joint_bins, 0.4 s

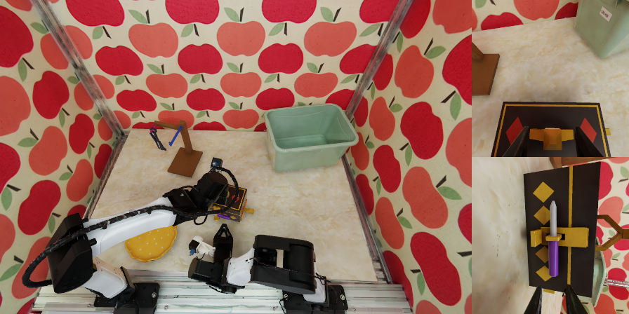R joints 81 112 43 10 73 -27, 208 -6 60, 97 0 -26, 26 -8 96, 25. L joints -52 91 66 -18 -28 -25, 327 9 183, 75 -22 -62, -27 -96 2, 45. Camera -87 -64 885, 61 2 -79, 1 -100 -1

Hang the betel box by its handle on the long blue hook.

128 128 128 128 128 128 69 128 128 129 127 128 128 125
